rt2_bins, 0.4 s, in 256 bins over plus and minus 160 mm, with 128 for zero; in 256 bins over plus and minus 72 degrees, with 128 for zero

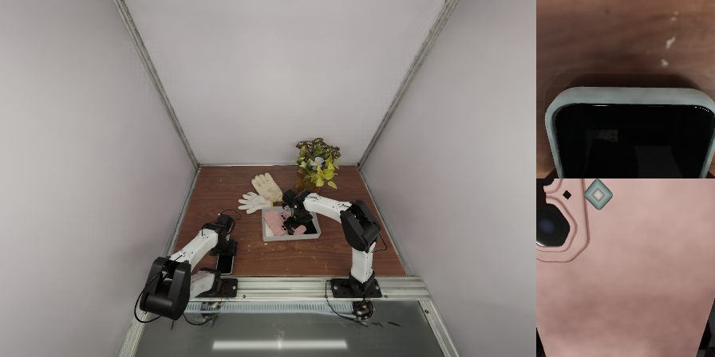R 274 -80 35, -2 -1 -100, 58 -82 0, 91. L 148 275 17, 0 1 -100, 0 -100 -1, 74. Camera -132 59 893, 65 1 -76, 0 -100 -1

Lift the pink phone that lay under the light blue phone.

0 128 128 128 128 128 128 103 128 128 128 128 128 128 0
